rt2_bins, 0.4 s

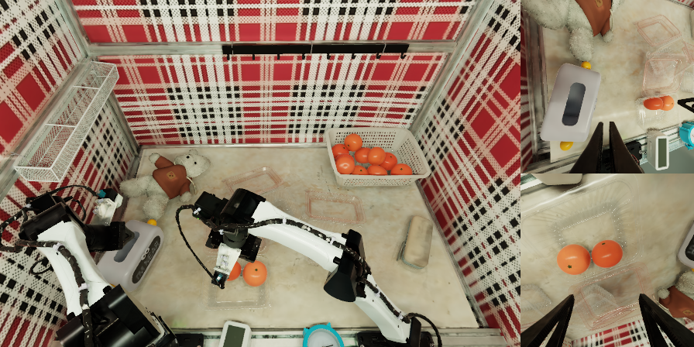R 213 129 154, 9 12 -99, 30 94 14, 87. L 229 402 210, 45 -28 -85, -7 -96 27, 10. Camera -120 55 890, 64 0 -77, -1 -100 0

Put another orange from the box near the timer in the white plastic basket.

0 125 131 117 123 131 131 18 128 128 128 128 128 128 228
